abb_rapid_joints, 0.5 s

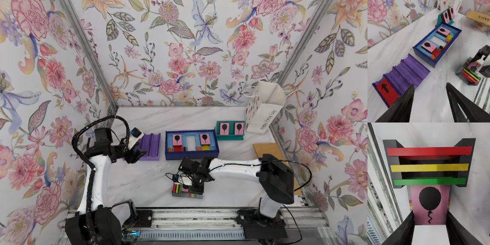R joints 65 101 64 -44 -2 -19, 135 8 49, 2 16 -99, 99 -10 0, 54. L joints 17 63 53 -53 44 53, 264 260 211, 52 -58 -63, -74 -67 0, 62. Camera -135 57 881, 64 0 -77, -1 -100 0
T_ROB_R: MoveAbsJ [65.3,101.4,64.0,-43.7,-2.4,-19.0], vmax, fine, tool0;
T_ROB_R: g_MoveTo 53.7;
T_ROB_L: MoveAbsJ [16.5,63.3,53.1,-52.5,44.3,53.1], vmax, fine, tool0;
T_ROB_L: g_MoveTo 61.8;

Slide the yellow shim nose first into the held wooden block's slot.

T_ROB_R: MoveAbsJ [60.5,97.6,74.1,-59.0,-1.4,-15.0], vmax, fine, tool0;
T_ROB_R: g_MoveTo 40.2;
T_ROB_L: g_MoveTo 62.5;
